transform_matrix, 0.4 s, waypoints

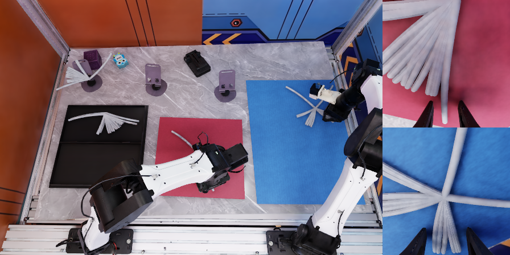R 440 -481 16, 6 6 -100, 81 -59 1, 50. L 185 -37 18, 0 -1 -100, 40 -92 1, 32. Camera 18 4 863, 40 3 -92, 1 -100 -2
right matrix: 0.589 0.806 0.059 0.440 0.804 -0.592 0.062 -0.481 0.085 0.011 -0.996 0.016; gripper: 0.050
left matrix: 0.918 0.396 -0.002 0.185 0.396 -0.918 -0.013 -0.037 -0.007 0.011 -1.000 0.018; gripper: 0.032

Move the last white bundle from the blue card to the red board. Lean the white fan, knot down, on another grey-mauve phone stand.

right matrix: 0.589 0.806 0.056 0.439 0.804 -0.591 0.064 -0.480 0.085 0.007 -0.996 0.015; gripper: 0.010
left matrix: 0.918 0.396 -0.005 0.184 0.396 -0.918 -0.002 -0.035 -0.005 0.000 -1.000 0.017; gripper: 0.000
